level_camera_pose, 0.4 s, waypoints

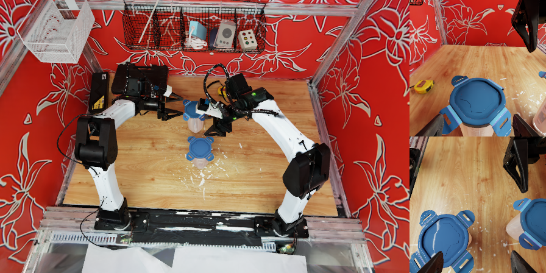R 16 695 428, -71 71 0, 3 2 100, 71. L -97 736 546, 98 18 4, 4 0 -100, 70. Camera 908, 1 88 48, 100 -1 0
R504674357429571500503502600071 L476684387598518504504500400070

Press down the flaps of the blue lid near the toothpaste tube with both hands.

R507673372410544498498501600070
